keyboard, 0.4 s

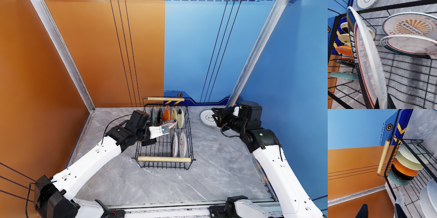R 252 490 463, -35 41 84, 21 91 -36, 29. L -31 595 410, 50 70 51, 19 49 -85, 6. Camera 852, 1 71 70, 100 -1 0

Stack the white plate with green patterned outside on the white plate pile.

R> a70 f4 s40 k1 q13 L> a1 f4 w4 i17 e18 j11 x5
